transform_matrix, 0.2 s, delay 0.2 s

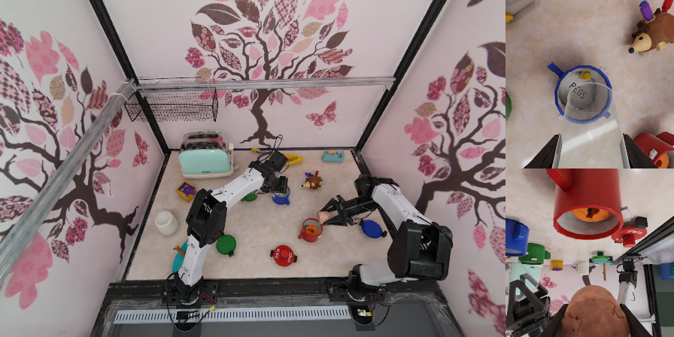R 218 -208 160, -2 78 -63, -100 -1 2, 47. L 375 -48 130, 29 -37 -88, -28 -92 28, 53. Camera -139 68 879, 65 0 -76, -2 -100 -1
right matrix: -0.007 -1.000 -0.019 0.218 -0.630 -0.010 0.776 -0.208 -0.776 0.018 -0.630 0.160; gripper: 0.047
left matrix: 0.912 -0.284 0.295 0.375 -0.167 -0.916 -0.366 -0.048 0.374 0.284 -0.883 0.130; gripper: 0.053

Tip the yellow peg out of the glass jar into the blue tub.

right matrix: 0.169 -0.977 0.127 0.173 -0.581 0.005 0.814 -0.195 -0.796 -0.211 -0.567 0.213; gripper: 0.001
left matrix: 0.854 -0.414 0.315 0.357 -0.247 -0.855 -0.455 -0.053 0.458 0.311 -0.833 0.181; gripper: 0.012
